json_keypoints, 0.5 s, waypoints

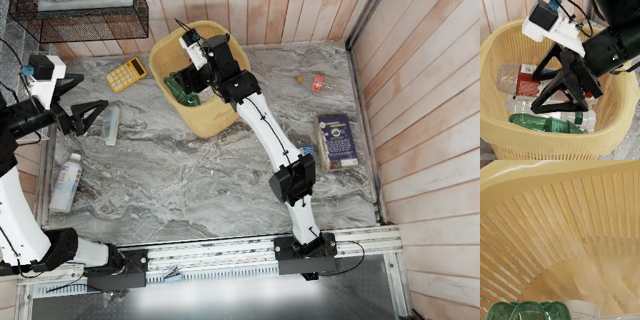R 511 15 281, 52 66 -54, 64 -72 -27, 81. L 350 187 488, 56 -73 -39, -78 -62 6, 80. Camera 21 -95 1075, 26 -2 -97, -8 -100 0
{"right": {"points": [449.0, -64.7, 345.5, 478.6, 51.2, 294.1, 543.5, -21.5, 266.9]}, "left": {"points": [282.6, 274.5, 533.8, 310.9, 155.3, 490.3, 388.8, 217.8, 484.7]}}

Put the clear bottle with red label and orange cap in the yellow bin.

{"right": {"points": [414.4, -198.9, 416.8, 434.8, -96.9, 338.3, 510.4, -165.3, 335.3]}, "left": {"points": [282.5, 274.6, 533.9, 310.8, 155.4, 490.4, 388.7, 217.8, 484.8]}}
